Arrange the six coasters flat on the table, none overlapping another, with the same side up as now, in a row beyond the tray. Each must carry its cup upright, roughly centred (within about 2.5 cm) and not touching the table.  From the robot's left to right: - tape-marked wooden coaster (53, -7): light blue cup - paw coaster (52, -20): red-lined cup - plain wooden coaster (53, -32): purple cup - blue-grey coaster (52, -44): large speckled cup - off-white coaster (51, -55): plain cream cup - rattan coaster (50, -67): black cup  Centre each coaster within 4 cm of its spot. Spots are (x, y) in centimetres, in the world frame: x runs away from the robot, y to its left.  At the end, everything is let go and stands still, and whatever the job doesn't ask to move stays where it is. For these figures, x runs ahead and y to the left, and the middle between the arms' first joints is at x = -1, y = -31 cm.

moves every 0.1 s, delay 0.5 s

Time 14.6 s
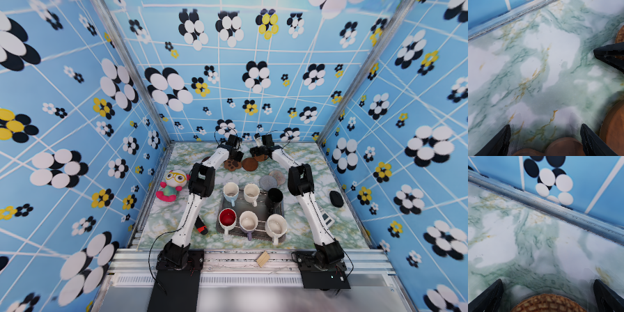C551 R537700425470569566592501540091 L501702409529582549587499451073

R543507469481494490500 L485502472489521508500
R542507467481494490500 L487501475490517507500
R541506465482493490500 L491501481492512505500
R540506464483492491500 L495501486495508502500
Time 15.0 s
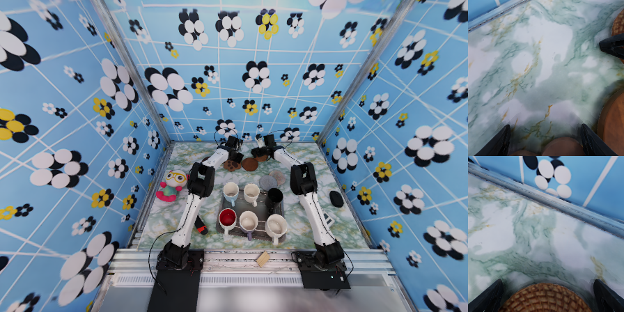C551 R542700422470573562590501543091 L502702407532583545581500442073

R541506463484492491500 L497502491496505501500
R543506464484492491500 L497502493497503500500
R543506464485492491500 L497502494497502500500
R542506464485492491500 L497502495
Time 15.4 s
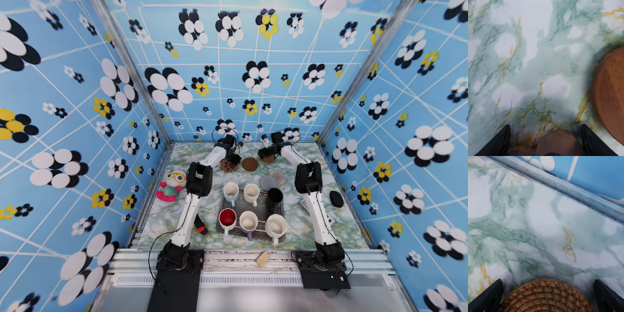C551 R554700417472581551588501547091 L498702402532588534571501430073

R542505463486492491500 L497501496
R543505463486492490500 L498501497
R543505462486492490500 L498501498
R543505462486492490500 L498501498
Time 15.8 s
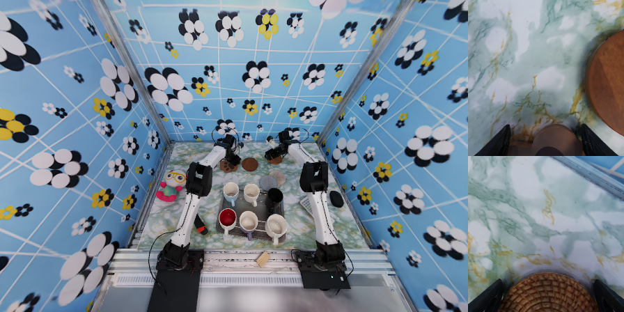C551 R565700412473587542585501553091 L498702400533589531569500428073

R544504462487491490500 L498501498
R544504462487491490500 L498501498
R545504462488491491500 L499501498
R544504463489491492500 L498501498
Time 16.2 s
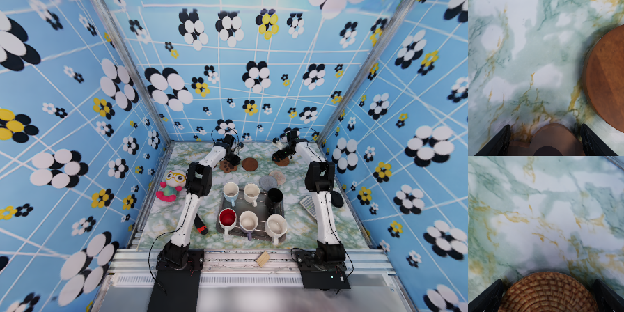C551 R577700407475591534581500558091 L498702400534589530568499427073

R537503466490492493500 L498501498
R529502470491493493500 L499501499
R517502475492495494500
R508502479493496495500
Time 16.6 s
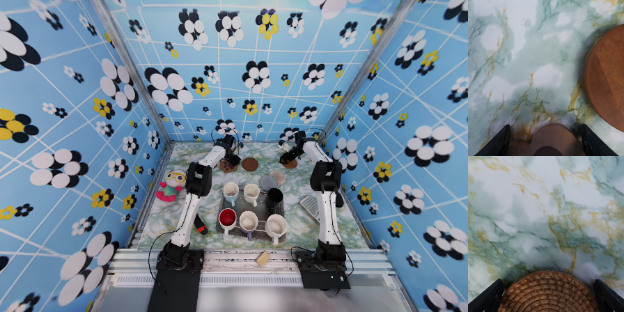C551 R589700401477594527577500564091 L498702400534589530568499427073

R505502481493498496500
R504503482493499496500
R504502483493499497500
R504503482493499497500
